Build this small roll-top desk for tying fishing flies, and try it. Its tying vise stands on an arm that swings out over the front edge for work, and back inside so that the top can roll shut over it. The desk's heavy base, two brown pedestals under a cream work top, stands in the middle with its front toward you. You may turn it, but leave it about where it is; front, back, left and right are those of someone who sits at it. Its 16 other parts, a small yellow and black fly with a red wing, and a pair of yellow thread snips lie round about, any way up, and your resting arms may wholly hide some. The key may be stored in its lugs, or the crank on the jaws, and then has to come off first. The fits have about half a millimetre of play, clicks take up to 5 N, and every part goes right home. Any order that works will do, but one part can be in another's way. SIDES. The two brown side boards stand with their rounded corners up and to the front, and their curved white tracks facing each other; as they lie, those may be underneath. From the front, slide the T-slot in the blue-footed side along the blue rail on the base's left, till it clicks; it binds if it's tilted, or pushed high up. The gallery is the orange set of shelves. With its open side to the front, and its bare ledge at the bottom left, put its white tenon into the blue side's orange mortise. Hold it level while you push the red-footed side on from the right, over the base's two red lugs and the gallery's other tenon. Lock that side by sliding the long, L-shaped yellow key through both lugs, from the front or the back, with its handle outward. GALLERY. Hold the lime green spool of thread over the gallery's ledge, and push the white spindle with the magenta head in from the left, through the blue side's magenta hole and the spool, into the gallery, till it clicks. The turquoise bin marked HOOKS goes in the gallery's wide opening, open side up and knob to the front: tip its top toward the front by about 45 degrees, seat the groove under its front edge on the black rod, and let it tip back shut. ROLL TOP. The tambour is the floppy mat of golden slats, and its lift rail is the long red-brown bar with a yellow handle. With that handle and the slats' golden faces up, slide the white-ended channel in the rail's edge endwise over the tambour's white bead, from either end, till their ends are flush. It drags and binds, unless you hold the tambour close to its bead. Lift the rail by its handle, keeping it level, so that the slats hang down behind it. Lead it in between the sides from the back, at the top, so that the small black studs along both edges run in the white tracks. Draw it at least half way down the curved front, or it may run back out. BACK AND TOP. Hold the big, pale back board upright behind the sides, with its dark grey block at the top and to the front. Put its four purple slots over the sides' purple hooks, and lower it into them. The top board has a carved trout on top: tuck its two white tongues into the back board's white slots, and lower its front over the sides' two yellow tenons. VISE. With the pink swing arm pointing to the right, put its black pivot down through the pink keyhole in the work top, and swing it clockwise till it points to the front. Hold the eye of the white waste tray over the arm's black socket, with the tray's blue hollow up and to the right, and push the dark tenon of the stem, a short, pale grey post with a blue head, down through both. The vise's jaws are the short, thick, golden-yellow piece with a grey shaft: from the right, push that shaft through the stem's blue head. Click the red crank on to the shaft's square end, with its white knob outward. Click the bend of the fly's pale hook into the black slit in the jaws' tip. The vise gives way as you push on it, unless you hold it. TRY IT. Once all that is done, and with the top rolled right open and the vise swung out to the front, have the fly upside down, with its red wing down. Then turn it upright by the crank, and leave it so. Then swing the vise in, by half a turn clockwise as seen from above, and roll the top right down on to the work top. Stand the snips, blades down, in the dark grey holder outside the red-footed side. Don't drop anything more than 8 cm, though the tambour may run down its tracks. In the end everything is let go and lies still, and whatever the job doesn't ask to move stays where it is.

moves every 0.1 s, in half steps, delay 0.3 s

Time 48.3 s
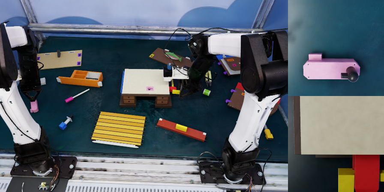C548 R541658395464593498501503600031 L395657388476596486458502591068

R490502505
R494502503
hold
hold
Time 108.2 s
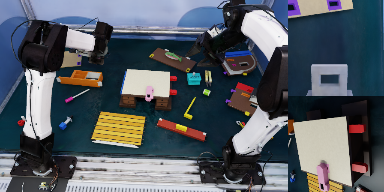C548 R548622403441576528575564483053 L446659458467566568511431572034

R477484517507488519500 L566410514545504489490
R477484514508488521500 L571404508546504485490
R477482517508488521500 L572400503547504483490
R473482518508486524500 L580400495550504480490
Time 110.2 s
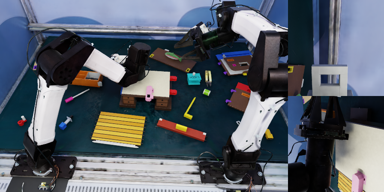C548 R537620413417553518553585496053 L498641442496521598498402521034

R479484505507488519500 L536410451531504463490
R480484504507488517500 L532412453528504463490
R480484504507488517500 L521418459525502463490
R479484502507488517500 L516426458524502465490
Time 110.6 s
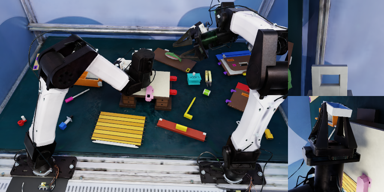C548 R535620414414549516549587497053 L505637434502513599488402513034

R480486501505490515500 L514428461522504466490
R480486501505490515500 L515430465521504468490
R482484500505490515500 L511434470520504472490
R480486501505490515500 L509436475518502474490
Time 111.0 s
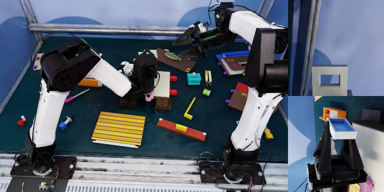C548 R534619415412546515546589499053 L510634427505506600479402507034

R482486500505490515500 L509442475517502475490
R482486500505490515500 L507446480514502478490
R482486500505490515500 L506454478513502480490
R480486501505490515500 L506460478513504480490
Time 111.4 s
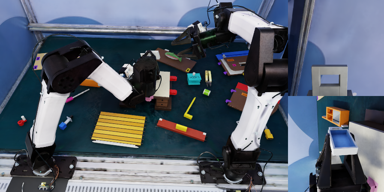C548 R534619416411544514544590500053 L511632424507502600474404504034

R482486500505490515500 L506462481512504481490
R484486499504490514500 L506460487512502481490
R486488498505492512500 L505460491510502482490
R487488496503492511500 L505462491511502485490
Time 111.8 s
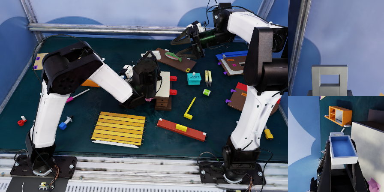C548 R533619416410542513542591500053 L512631422507500600471404502034

R487490494503492511500 L505464491509502487490
R487490494503492511500 L505466491509502487490
R488492495502494510500 L505470494508502488490
R493496496502496507500 L504474496507502493490
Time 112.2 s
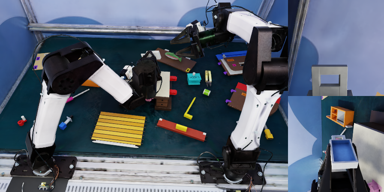C548 R532618417410541513541591501053 L512630422507499600469405501034

R497500497 L501480499504500496490
L501484499
R500506497 L500488500
R501508499 L500490500
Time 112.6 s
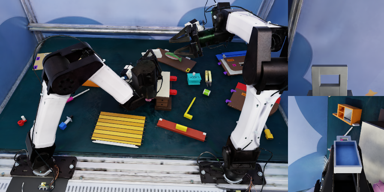C548 R531616417408537511537593504053 L513628421508496600464407499034

R501508499 L501490501
R501506499 L500490500
R501504499 L501490501
L501494501
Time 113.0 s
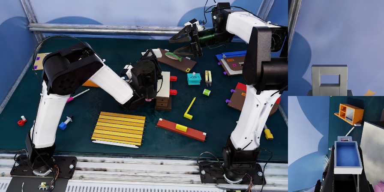C548 R531616416407536511536593505053 L513628421507496600464407498034

hold
hold
L500504500
hold
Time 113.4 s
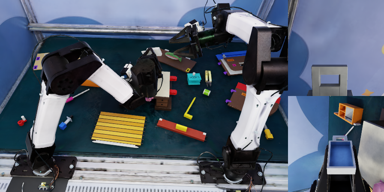C548 R531617416407536511536593504053 L513626421507495600463407498034

L500504500
L500504500
hold
R488508505499498499500
R475516510499496499500
R465520512
R464518513
R468512512
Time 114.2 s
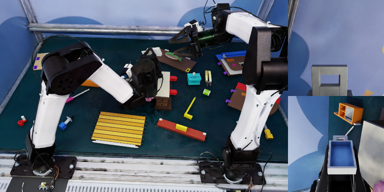C548 R529618416407536509536593504053 L513626421507495600464407498034

R469512513
R472510513
R475508515
R481504515504504498500
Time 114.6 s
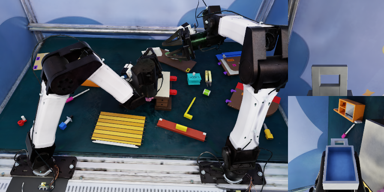C548 R524620416407536507536593504053 L513626421507495600464407498034

R488500513504504498500
R489504512
R486506512
R485506511
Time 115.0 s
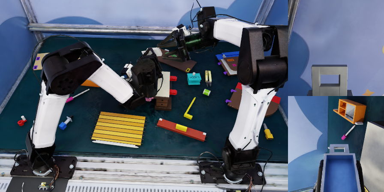C548 R520622417407536507536593504053 L513626421507495600464407498034

R482506511
R489506512
R495506512
R499506510
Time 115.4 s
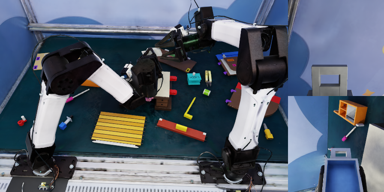C548 R517622417407536507536593504053 L513626421507495600464407498034

R500504508
R500504508
R500504506
R500502506
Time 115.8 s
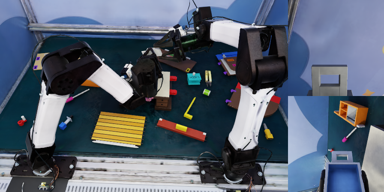C548 R517623418407536507536593504053 L513626421507495600464407498034

hold
hold
hold
hold
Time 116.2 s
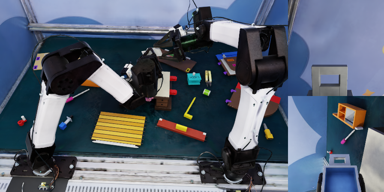C548 R517623418407536509537593504053 L513626421507495600464407498034

hold
R499498499501500501460
R499498499501500501460
R499498499500500500465
R499498499500500500468
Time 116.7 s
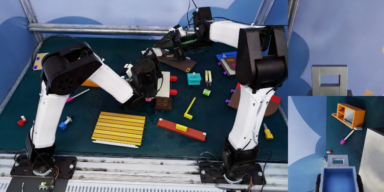C548 R517624419407537509537593504044 L513626421507495600464407498034

R499498499500500500468
R500498500500500500468
hold
hold
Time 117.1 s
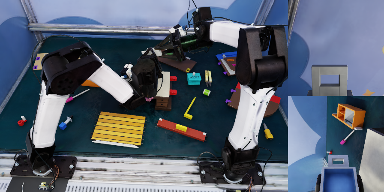C548 R517624419407537509537593504033 L513626421507495600464407498034

hold
hold
L500500500500502500522
L500500500500502500522
L500500500500502500520
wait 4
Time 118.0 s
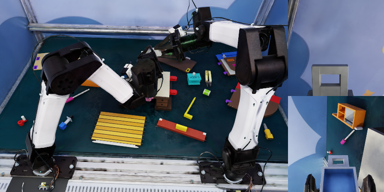C548 R517624419407537508537593504033 L513626421507495600464407498054

hold
hold
hold
hold
hold
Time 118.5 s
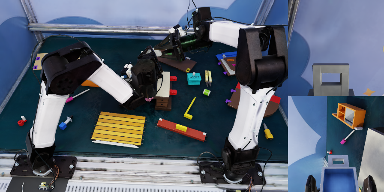C548 R517624419407537508537593504033 L513626421508495600464407498054

L499504472
L497506444
L483494423499498507500
L469478418499496513500
L468472449501492511500
R500500494508496500490 L459476479500490524500
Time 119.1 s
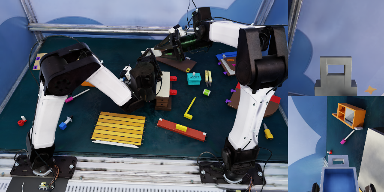C548 R517624419407537508537593504033 L513628416510496599466406500054

R501502490516494501490 L460494496495490541500
R502504486521492500490 L455514502490492556500
R502508480524490500490 L457516509488492562500
R502504477528490501490 L458524519486494566500
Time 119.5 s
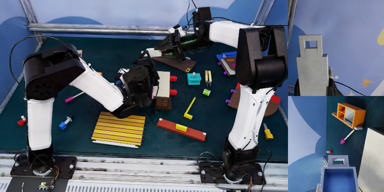C548 R517624418407537508537593506033 L508622406511496599472404500054

R502496477533490503490 L463534523485496570500
R502492477534488504490 L466544523484500572500
R500492479534488504490 L466546523482502570500
R500494479534488504490 L464548522479504570500
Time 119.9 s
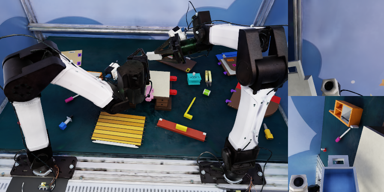C548 R517627416407537508538591515033 L501621408508503600495400503054

R500496476531488504490 L463546523481504569500
R500496476531488504490 L460548520478506569500
R500494476533488505490 L458552519478506569500
R500494473533486505490 L457554518477508568500
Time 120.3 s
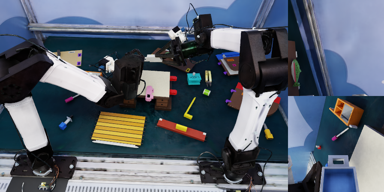C548 R517628413407536508537588528033 L496625411507513599524403511054

R500494473533486505490 L454554518475508566500
R500492473533486505490 L451554515474510565500
R500494473533486505490 L450552511474510565500
R499494472532486507490 L449548508472512564500
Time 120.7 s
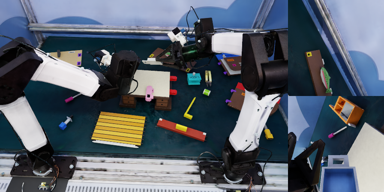C548 R518629411407536509536584539033 L490629414506523597546413518054

R499494472532486507490 L448548507473512562500
R500494470532486507490 L448544504472514558500
R500492473529488507490 L453536501474512552500
R499490477526488507490 L460530499478512545500
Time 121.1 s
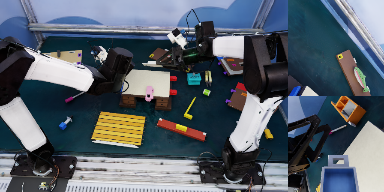C548 R518630408407535509534579551033 L482635415502536593569432525054

R498490479522490506490 L470522500481510536500
R498492482519490506490 L473514503484508529500
R499492480514492505490 L478508504489508525500
R499492480513492506490 L479502505491506522500
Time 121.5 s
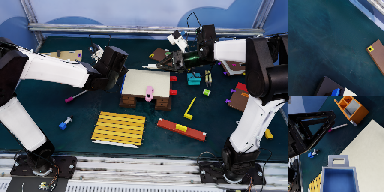C548 R518631406406534509532572562033 L474642415498549587584454528054

R499492480512492505490 L482498505494506519500
R499492480512492505490 L481500507494504519500
R498492482510492507490 L483498507495504517500
R498492482507494507490 L488496508496502513500
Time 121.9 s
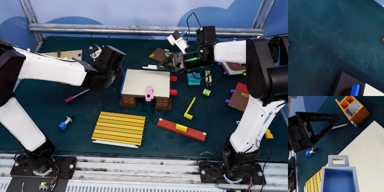C548 R518631405406534509531569566033 L471644414497554584589462527054

R498492482505494507490 L492492509499500510500
R498490485505494507490 L495490509502498507500
R499490486505496507490 L495488512503498506500
R499490489503496506490 L496486513503498506500
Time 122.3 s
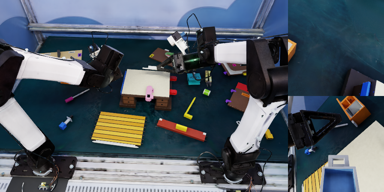C548 R518631404406533509530567568033 L469646413496557582591468526054

R498494493 L498486511
R497496497 L496492507
L494500503
L493506502
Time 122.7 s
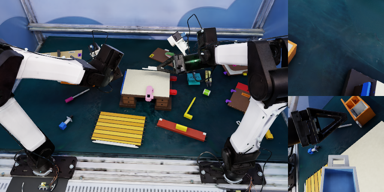C548 R518630402405531508527566570033 L470644414496557582592469526054

L494506500
L496506502
L497506500
L500506500
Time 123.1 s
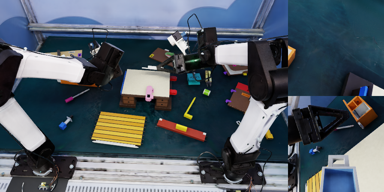C548 R518630402405530507526566571033 L469643415495556583592470526054

L500506500
L500506500
L501504499
hold
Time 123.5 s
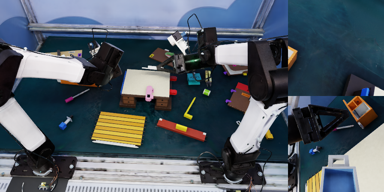C548 R518630402405530507526566571033 L469643415494555583592470526054

hold
R503506494507498498490 L481512494489506512500
R504508487514496499490 L461522489479510524500
R503510481523494499490 L445530480469516531500
R503506481528492499490 L443528470464522534500
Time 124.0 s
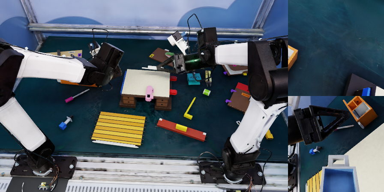C548 R518630402405530507526566570033 L469644415494556583592471527054

R502500486533490500490 L448522462462526533500
R502500486534490501490 L450514457461528532500
R502502483534490501490 L449512452459530528500
R500504482534490501490 L446514446456530528500
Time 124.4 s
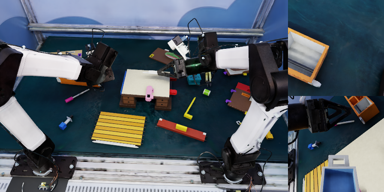C548 R519632399405530507525561576033 L457650412485568572597494525054

R500500482534490501490 L446514438454530524500
R500500482536490502490 L448512432453532522500
R502500483536490502490 L451508426451532518500
R500500482536488502490 L452506422450532517500
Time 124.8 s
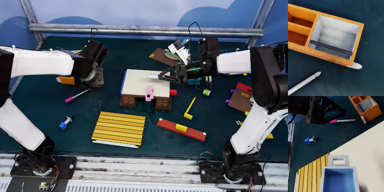C548 R519634396405530507523552582033 L449653407481577561598511516054

R500500482533488503490 L453502417448532513500
R500500482533488503490 L456502412447532511500
R502502480533490503490 L458500406446532506500
R502502480533490503490 L462498401445534501500
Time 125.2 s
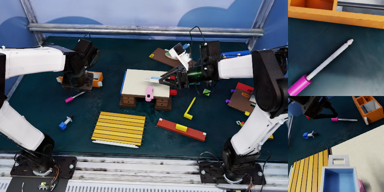C548 R520635392405529507519541589033 L439655398478587543597525500054

R502502480534490501490 L467494400445532499500
R500502482534490501490 L474490398445532496500
R501500487527492503490 L488490421460524494500
R501500487524492503490 L493490424460522491500
